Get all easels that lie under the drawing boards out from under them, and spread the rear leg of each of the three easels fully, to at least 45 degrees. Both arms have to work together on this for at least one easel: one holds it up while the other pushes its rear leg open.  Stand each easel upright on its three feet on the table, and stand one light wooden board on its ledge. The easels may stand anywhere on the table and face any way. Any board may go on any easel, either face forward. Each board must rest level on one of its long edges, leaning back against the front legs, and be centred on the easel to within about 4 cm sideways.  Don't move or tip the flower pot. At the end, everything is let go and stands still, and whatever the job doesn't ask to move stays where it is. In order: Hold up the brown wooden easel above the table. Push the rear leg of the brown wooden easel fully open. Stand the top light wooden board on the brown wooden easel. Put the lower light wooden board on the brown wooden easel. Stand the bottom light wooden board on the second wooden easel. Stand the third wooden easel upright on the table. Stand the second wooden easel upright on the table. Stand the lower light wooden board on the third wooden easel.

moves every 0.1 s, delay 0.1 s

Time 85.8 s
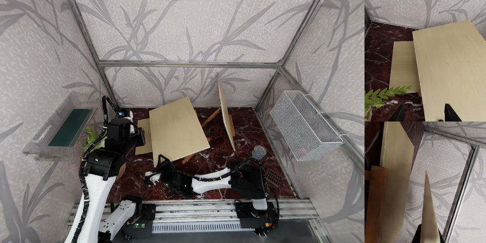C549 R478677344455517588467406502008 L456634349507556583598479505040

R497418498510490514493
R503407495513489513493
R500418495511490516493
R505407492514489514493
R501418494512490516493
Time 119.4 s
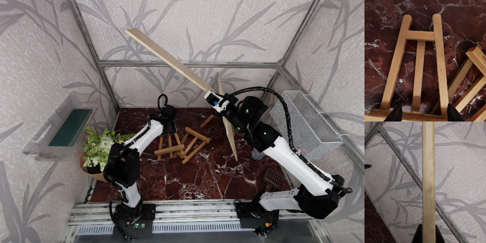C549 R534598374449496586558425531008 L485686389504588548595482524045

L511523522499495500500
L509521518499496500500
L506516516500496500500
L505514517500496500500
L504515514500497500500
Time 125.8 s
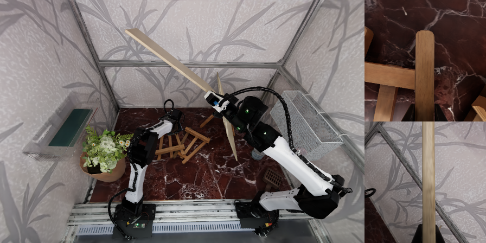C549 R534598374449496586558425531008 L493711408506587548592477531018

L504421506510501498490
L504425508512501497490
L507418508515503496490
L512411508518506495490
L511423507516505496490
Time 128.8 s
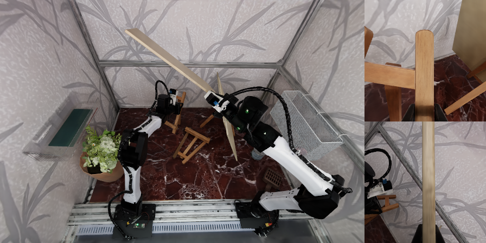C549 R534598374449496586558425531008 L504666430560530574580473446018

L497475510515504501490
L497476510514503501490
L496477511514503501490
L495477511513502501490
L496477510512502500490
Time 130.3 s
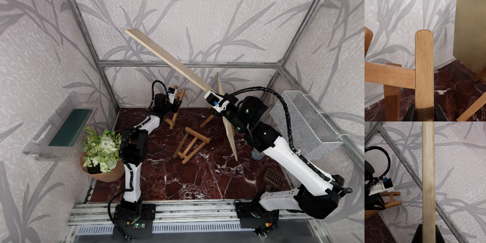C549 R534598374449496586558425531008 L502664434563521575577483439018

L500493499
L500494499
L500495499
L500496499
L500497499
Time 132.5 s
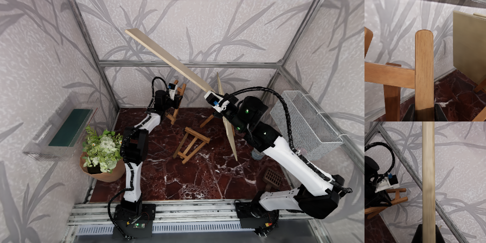C549 R534598374449496586558425531008 L505655439563512576577487438018

L518556514493500502490
L509559509493499502490
L506554507495499501490
L504543504496499501490
L505536503497500501490
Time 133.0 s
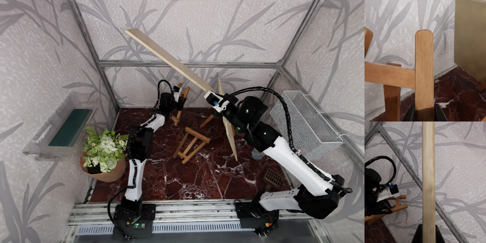C549 R534598374449496586558425531008 L509666441564516575577486438018

L505532503496500501490
L505531503496500501490
L499532497495500501490
L493532491495500501490
L488529486495500501490
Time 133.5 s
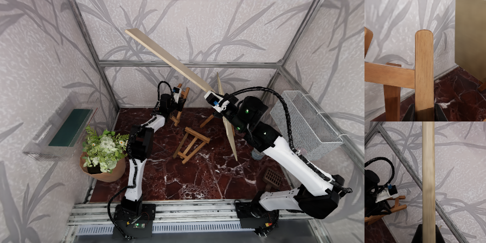C549 R534598374449496586558425531008 L509669440564514575577487437018

L483518483496500501490
L478517482493499502490
L477518481493499502490
L477519481493499502490
L478519481494500502490
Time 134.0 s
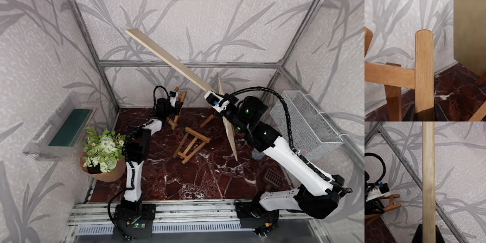C549 R534598374449496586558425531008 L503669434564513576577487438018

L479520481494500502490
L479521481494500502490
L485520486494500502490
L486519487494500503490
L487518488494500503490
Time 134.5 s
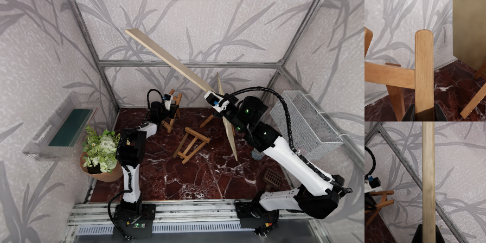C549 R534598374449496586558425531008 L497669429564513576577486438018

L487518486494500503490
L490517489494500502490
L491516491494500502490
L492515491495500502490
L492514490495500502490
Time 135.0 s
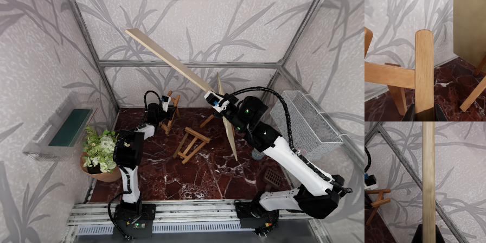C549 R534598374449496586558425531008 L493670426563514576577486438018

L491513489495500502490
L491512489495501502490
L493512490495501502490
L495512492495501501490
L497512494495501501490
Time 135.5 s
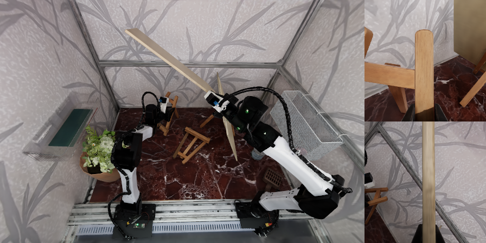C549 R534598374449496586558425531008 L491670423563514576578486438018

L499512494495501501490
L499512494495501501490
L499512494495501501490
L499512495495501501490
L499511497495501501490
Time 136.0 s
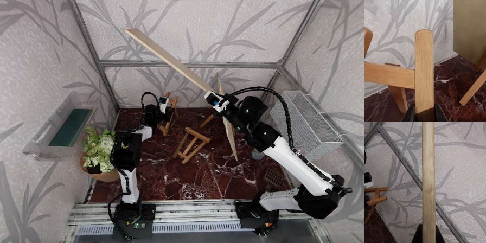C549 R534598374449496586558425531008 L490670423563515576577486438018

L500511498495500501490
L500511498495500501490
L500511499495500501490
L500511499496500500490
L500511499496500500490
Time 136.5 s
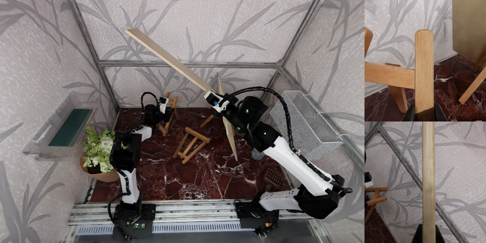C549 R534598374449496586558425531008 L490670422564515576577487438018

L500511500496499500490
L500511500496500500490
L500510500496500500490
L500510500496500500490
L500510500496500500490
L500509500497500500490
L500508500
L500508500
L500507500
L500508500
L500507500
L500507500
L500507500
L500507500
L500507500
L495509496501500497490
L491511493503500495490
L492510494503500495490
L492509495503500495490
L493508495503500495490
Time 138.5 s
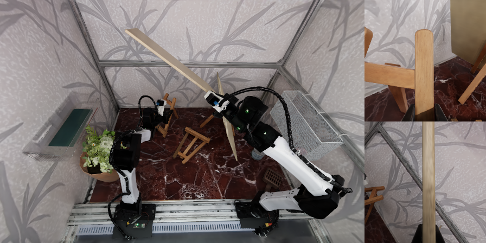C549 R534598374449496586558425531008 L488671420565509576576486437018

L493508494504500495490
L495506496503500496490
L496505497502500497490
L495505497502499497490
L495505496503499496490
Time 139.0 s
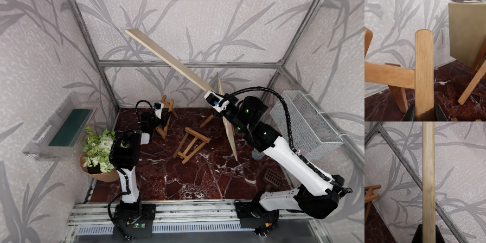C549 R534598374449496586558425531008 L485673418565502576575485436018

L494504495503500496490
L496503497502500497490
L498501499
hold
hold
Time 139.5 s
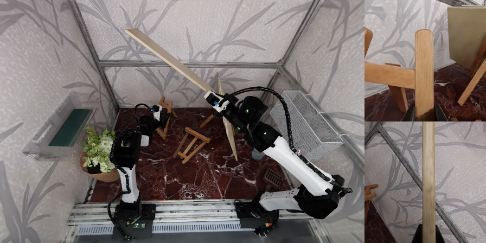C549 R534598374449496586558425531008 L484674416565498576575485436018

hold
hold
L500498501500500499528
L500496500500500499528
L500495500501500500523
L500471502511500500500
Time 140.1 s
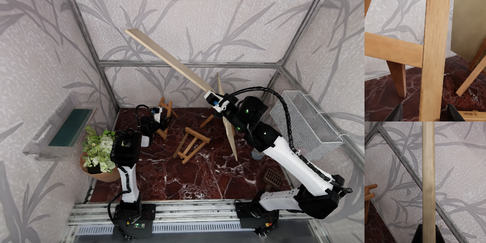C549 R534598374449496586558425531008 L484686415565510576575473440045

L494455496518500500500
L488452489519500500500
L489450477516499499509
L493438470515499497509
L499427480519500497505
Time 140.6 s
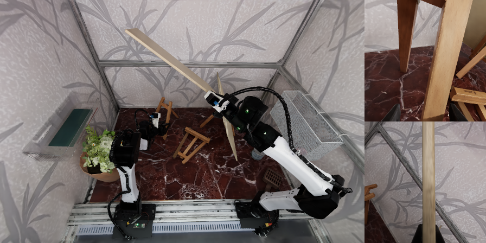C549 R534598374449496586558425531008 L480693408564519575576466444053

L501426493523500498500
L507437489516499497500
L513446476508498496500
L513445475508497496500
L517444475508497495500
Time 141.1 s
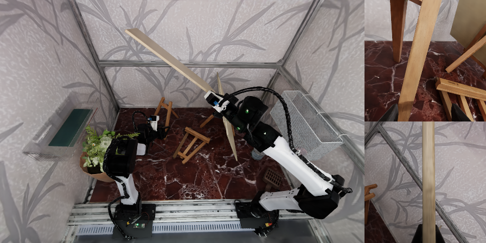C549 R534598374449496586558425531008 L483688397564522574575458449053

L517452476505496495500
L514458479504496495500
L517460479503497496500
L518462480502496495500
L518463482503496496500
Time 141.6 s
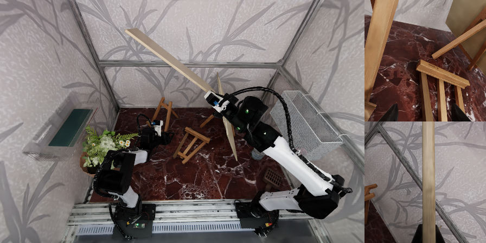C549 R534598374449496586558425531008 L489690385563534570574446460053

L520465481502496496500
L521467482501496496500
L519466486502496496500
L520468485501495497500
L520470484499494497500
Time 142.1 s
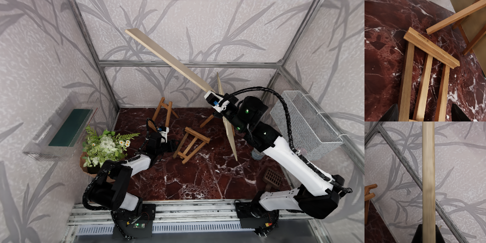C549 R534598374449496586558425531008 L498694372562549562575439473053

L518468489502494497500
L518468488500493498500
L518469488499491499500
L515463497503492497500
L517460498503492498500
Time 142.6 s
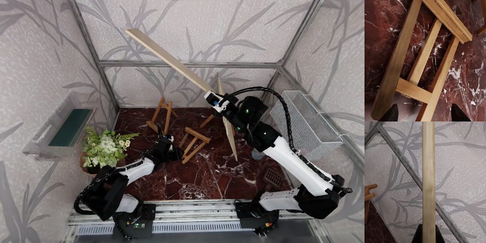C549 R534598374449496586558425531008 L504702356555567550581442490053

L517460498502490498500
L518461494499488501500
L518463491498488501500
L512464495497486503500
L508468497496485504500
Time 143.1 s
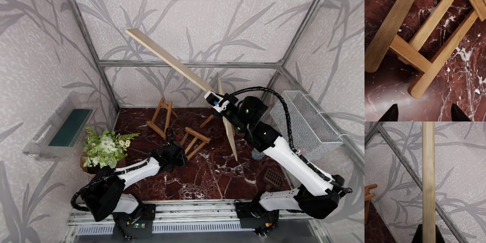C549 R534598374449496586558425531008 L507703346540582540587452510053

L507470500495484505500
L507472503494483505500
L507471507495483505500
L508470511495482505500
L509470516496482505500
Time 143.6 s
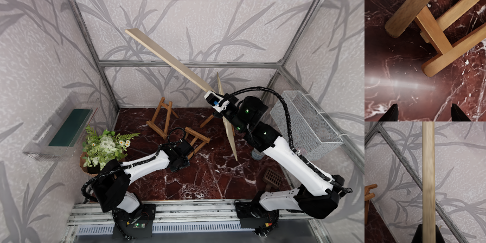C549 R534598374449496586558425531008 L505702341517595526590474536053

L509471519496482504500
L509473522496482504500
L508474525496481503500
L507476529496480503500
L505478531496480502500
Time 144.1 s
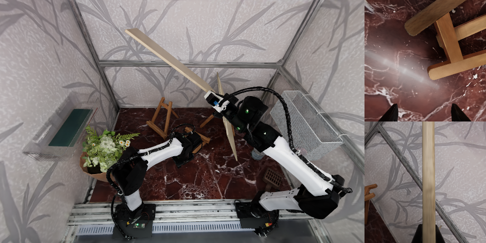C549 R534598374449496586558425531008 L506700345498599511580495559053

L505481532495480501500
L505483532496482500500
L506484527499486498500
L506485524501490497500
L507484521503493496500
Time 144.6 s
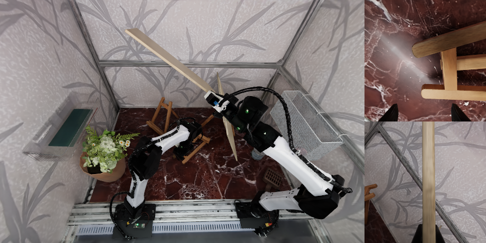C549 R534598374449496586558425531008 L504701353488599495564512576053

L509484524504494495500
L509485524505495494500
L509486524506496494500
L509486524506497494500
L510486524506497494500
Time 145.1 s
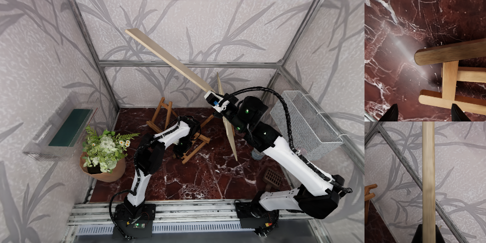C549 R534598374449496586558425531008 L503702356487598487556518581053

L510486524507497494500
L510485520508499494500
L510484518509500494500
L511483517510501494500
L512484518510502493500
